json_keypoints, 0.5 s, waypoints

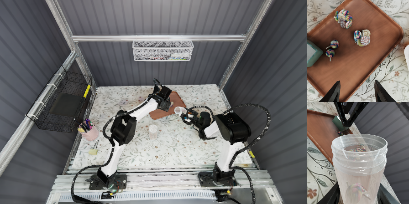R 420 -172 80, 81 55 -21, 51 -47 72, 54. L 455 -35 108, 47 -26 -84, -44 -90 2, 50. Camera -123 55 876, 63 -1 -78, -2 -100 0
{"right": {"points": [323.5, -238.1, 105.6, 401.3, -154.6, 53.2, 439.2, -189.1, 106.7]}, "left": {"points": [398.4, -3.9, 209.2, 439.8, -66.1, 108.9, 471.0, -3.2, 107.4]}}

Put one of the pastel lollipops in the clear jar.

{"right": {"points": [324.0, -238.9, 105.2, 405.3, -158.4, 58.3, 435.8, -186.2, 101.8]}, "left": {"points": [453.4, -0.4, 184.7, 522.9, -30.1, 84.0, 513.8, 45.8, 84.4]}}
